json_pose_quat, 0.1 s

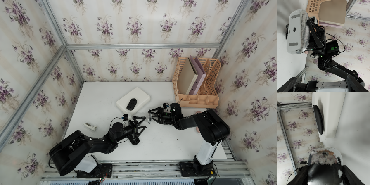R 335 -49 95, 33 89 -31, -22 -25 -94, 56. L 230 11 171, 49 -87 -9, 18 0 98, 85. Camera -127 49 895, 64 -1 -77, -1 -100 0
{"right": {"position": [0.335, -0.049, 0.095], "rotation": [0.583, -0.787, 0.189, -0.069], "gripper": 0.056}, "left": {"position": [0.230, 0.011, 0.171], "rotation": [0.665, 0.696, 0.243, 0.118], "gripper": 0.085}}

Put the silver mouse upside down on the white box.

{"right": {"position": [0.320, -0.042, 0.148], "rotation": [0.658, -0.734, 0.157, -0.064], "gripper": 0.039}}
